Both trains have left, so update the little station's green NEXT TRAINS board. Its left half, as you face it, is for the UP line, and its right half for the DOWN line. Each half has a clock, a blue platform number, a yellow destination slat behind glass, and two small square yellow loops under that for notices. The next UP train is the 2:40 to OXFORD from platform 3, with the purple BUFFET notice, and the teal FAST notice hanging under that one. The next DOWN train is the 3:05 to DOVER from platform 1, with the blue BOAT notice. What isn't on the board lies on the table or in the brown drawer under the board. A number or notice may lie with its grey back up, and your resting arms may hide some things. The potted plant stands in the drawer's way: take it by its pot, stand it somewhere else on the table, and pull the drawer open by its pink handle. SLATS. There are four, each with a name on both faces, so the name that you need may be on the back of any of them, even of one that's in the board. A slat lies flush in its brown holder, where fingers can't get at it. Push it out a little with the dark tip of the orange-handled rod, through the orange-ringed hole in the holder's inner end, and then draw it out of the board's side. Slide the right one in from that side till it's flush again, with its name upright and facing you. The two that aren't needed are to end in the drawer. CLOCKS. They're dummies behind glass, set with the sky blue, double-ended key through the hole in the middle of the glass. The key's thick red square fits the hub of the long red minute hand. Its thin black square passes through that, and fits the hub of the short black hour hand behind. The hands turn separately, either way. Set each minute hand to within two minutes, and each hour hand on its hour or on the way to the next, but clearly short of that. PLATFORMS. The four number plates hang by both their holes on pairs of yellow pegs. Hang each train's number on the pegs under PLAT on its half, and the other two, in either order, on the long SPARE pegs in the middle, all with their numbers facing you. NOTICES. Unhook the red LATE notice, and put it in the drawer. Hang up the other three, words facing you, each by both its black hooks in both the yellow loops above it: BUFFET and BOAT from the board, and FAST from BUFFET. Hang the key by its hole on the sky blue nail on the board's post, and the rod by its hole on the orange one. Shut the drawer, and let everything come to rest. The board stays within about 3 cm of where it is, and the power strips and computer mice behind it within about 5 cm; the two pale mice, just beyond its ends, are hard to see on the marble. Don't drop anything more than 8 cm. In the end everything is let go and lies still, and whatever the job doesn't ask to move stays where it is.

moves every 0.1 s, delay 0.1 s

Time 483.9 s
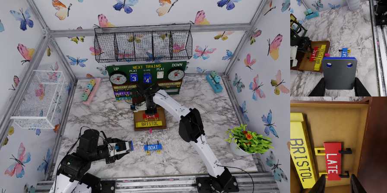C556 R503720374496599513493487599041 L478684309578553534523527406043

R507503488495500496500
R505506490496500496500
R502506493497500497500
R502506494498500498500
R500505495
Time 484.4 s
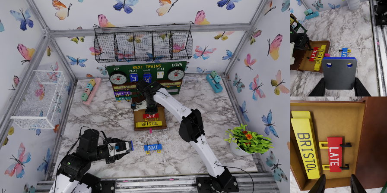C556 R505718372498599511493489599041 L478684309578553534523527406043

R500505497
R498500500
R498499501
R499499502
R499499502
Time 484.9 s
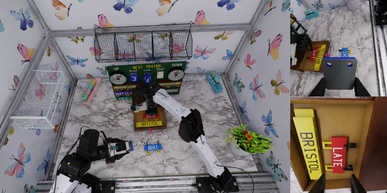C556 R505719371499600509493491599041 L478684309578553534523527406043

hold
hold
hold
hold
hold
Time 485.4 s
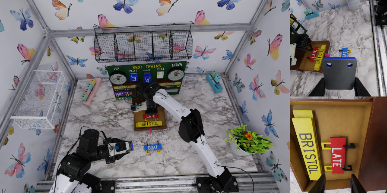C556 R505719371499600509493490599041 L478684309578553534523527406043

R500500485
R500500470
R500498458
R493491475503500503500
R491491478504501504506
R493496476503502503506
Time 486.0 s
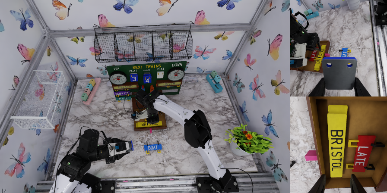C556 R506719358501600507491493599042 L478684309578553534523527406043

R500502463
R497499473
R494497473502501503500
R495497472502502503500
R500499463
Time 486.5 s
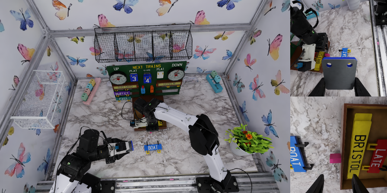C556 R506719345500600508491492599046 L478684309578553534523527406043

R498498473
R496498474
R497500476
R500501473
R499499474
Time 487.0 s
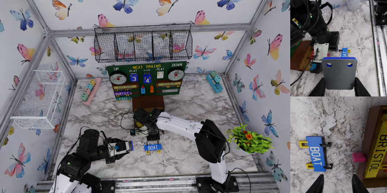C556 R506719332500600508492492599046 L478684309578553534523527406043

R498499480
R499502486
R500504490
R500506492
R500505492
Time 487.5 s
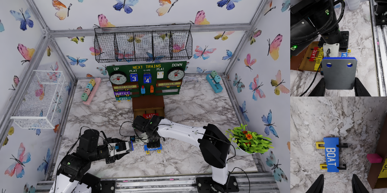C556 R506720324499600508493492599046 L478684309578553534523527406043

R500504493
R499504493
R499504494
R499503496
R500501498
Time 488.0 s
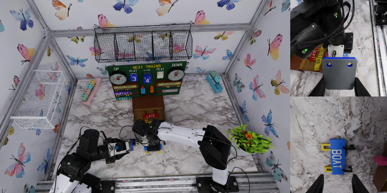C556 R507722321499600508493492599046 L478684309578553534523527406043

hold
hold
hold
hold
hold
hold
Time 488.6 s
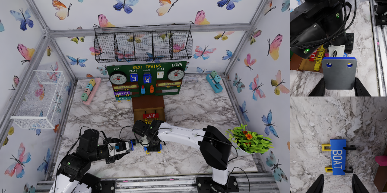C556 R506722321499600509493491599046 L478684309578553534523527406043

hold
R500510501
R500518502501500499500
R501519502
R499520503
R499521504
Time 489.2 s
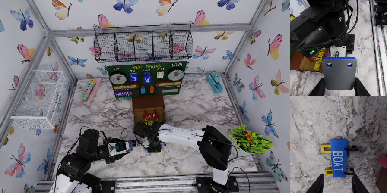C556 R507725321499600510493490599046 L478684309578553534523527406043

R499522503501500499500
R501522503
R501522503
R500522502
R501519502499500497500
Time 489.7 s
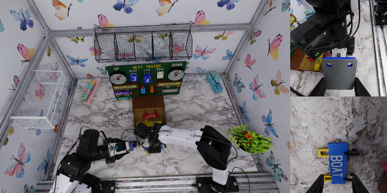C556 R507728321497599512494488599046 L478684309578553534523527406043

R502520501498500497500
R502520501498500497500
R502519501498500497500
R503517501498500497500
R503514500498500497500
